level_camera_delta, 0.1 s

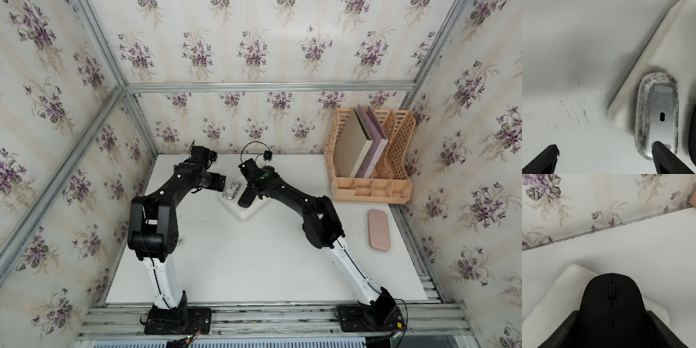R 27 806 678, 23 56 79, 95 3 -30, 58. L -198 782 603, 10 87 48, 98 0 -21, 84. Camera 895, 0 77 64, 100 0 0

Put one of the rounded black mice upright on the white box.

R508516498500504497483 L500500500500500500501
